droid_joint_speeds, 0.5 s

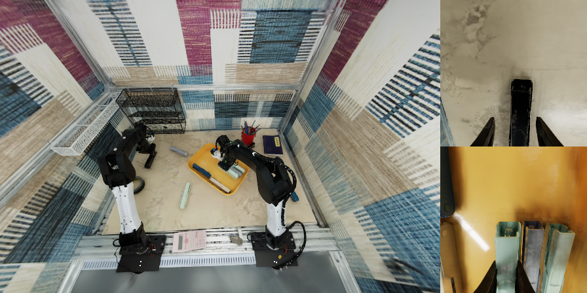R joints 28 115 90 -53 -4 -23, 373 -94 69, 13 17 -98, 77 -63 0, 19. L joints 10 138 123 -62 -5 16, 513 412 50, 20 13 -97, -7 -99 -15, 44. Camera -49 -65 794, 63 0 -78, -2 -100 -1

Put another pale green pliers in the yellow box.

[0.00, -0.01, -0.01, 0.01, 0.01, -0.01, 1.00, 0.00, 0.00, -0.01, 0.00, 0.00, 0.00, 0.52]
